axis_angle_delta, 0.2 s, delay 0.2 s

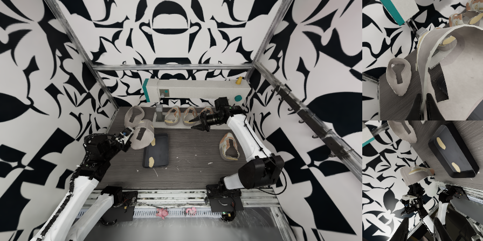R 299 -133 300, 13 89 -45, -61 -28 -74, 30. L 292 226 238, 86 -34 -37, -49 -75 -45, 6. Camera -71 -41 802, 62 -5 -78, -7 -100 1

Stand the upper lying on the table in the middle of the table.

right position: 0.0 0.0 0.0; rotation: 0.84 -0.48 -0.24 0.1; gripper: 3.1
left position: -1.1 -4.8 3.2; rotation: -0.25 -0.73 -0.64 17.6; gripper: 0.0
